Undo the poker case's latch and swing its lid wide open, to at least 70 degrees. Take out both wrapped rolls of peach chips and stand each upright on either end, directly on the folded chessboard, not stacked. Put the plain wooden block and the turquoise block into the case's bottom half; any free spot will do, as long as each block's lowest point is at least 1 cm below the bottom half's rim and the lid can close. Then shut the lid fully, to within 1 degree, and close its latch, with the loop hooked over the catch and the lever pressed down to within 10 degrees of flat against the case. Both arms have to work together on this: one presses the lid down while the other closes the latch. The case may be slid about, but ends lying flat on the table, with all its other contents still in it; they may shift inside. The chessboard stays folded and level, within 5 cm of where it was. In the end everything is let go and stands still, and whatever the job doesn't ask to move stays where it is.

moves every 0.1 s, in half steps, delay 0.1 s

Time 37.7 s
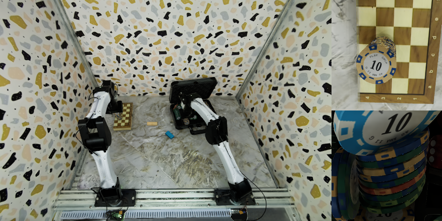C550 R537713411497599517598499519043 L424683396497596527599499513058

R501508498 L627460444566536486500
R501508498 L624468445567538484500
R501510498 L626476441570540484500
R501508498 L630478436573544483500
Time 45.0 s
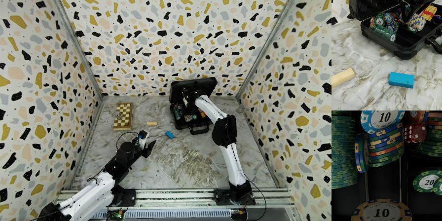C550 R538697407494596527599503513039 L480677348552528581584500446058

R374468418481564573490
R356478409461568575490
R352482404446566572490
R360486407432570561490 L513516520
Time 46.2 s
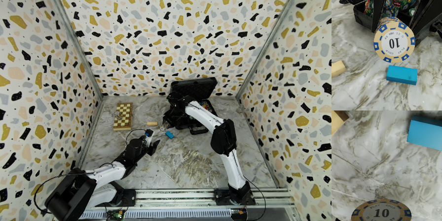C550 R501689378456590500569534436039 L485688355552535578584499445058

R490526489484502502490 L504466512510498495500
R493524493487502501490 L504468512510500495500
R493514496492500502490 L503474509508500495500
R497502498 L501484506505500496500
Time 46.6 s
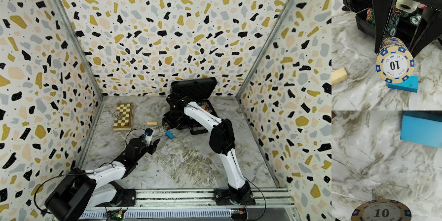C550 R500692377456590494568529433039 L486685356552531580584500446058

R497494501 L501494503
R499494502
hold
hold
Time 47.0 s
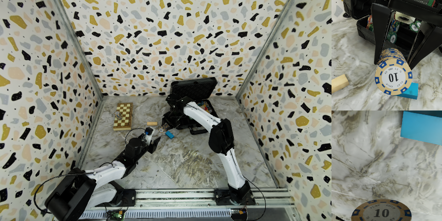C550 R500692376455589493568529432039 L486684356552529580584500446058

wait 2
L517508518
L534514536
L541518548
L542512546
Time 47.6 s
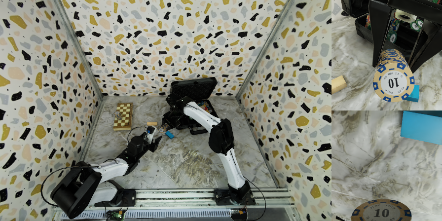C550 R500692376455589493568529432039 L489686360552531580584500445058

L533502541
L529500536504498498500
L524504532
L521508530
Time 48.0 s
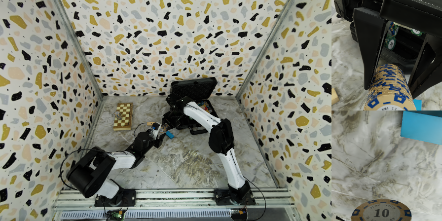C550 R500692376455589493568529432039 L494687367552530580584500445058

L514510519
L506508509
L502506501
L503508499
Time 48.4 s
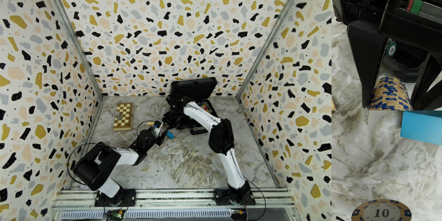C550 R500692376455589493568529432039 L496687370552529580584500445058

L501510498
L501510498
L501510498497500501492
L501508498497500501492
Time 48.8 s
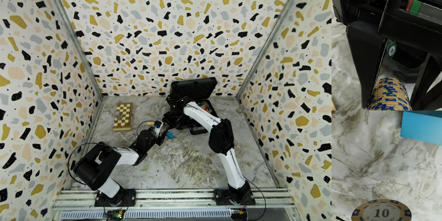C550 R500692376455589493568529432039 L496688370552529580584500446057

L500506500497500501484
L500504500499500502484
L500504500499500502484
L501504498500500500488
